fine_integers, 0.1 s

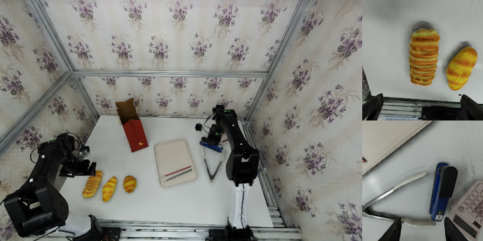R 447 -242 133, 12 16 -98, 94 -33 6, 54. L 233 407 129, -2 0 -100, 4 -100 0, 94. Camera -87 -67 873, 68 0 -73, 1 -100 1
44681,-24229,13314,-24971,-17742,-2954,5373,23343,40717,12884,31373,662,-252,9404

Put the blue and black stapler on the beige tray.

46008,-26670,13160,-25197,-16788,-3247,5438,23344,40709,12861,31368,663,-260,9496
